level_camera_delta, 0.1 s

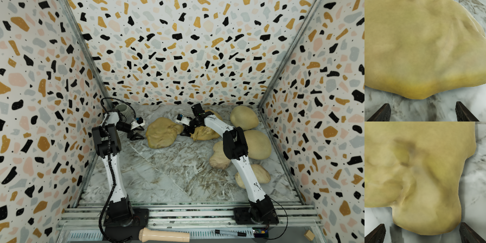R 19 858 641, -65 75 14, 22 1 98, 84. L -245 843 593, 76 64 8, 17 -8 -98, 71. Camera 878, 1 77 64, 100 -2 0

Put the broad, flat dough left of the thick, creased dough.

R506490498499501499510 L495494496499498501514
